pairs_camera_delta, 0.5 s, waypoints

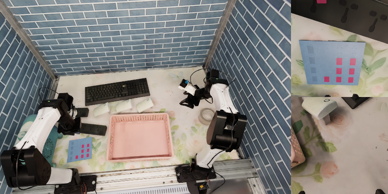R 217 8 894, -60 20 78, 42 -75 51, 73. L -363 186 825, 2 62 79, 98 -17 11, 23. Camera 904, -1 -57 -82

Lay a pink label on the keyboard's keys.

R: position x=+0 y=+0 z=+0 grip=+1 | L: position x=+34 y=+41 z=+5 rotation rx=+3.0 ry=+0.7 rz=+2.3 grip=+1
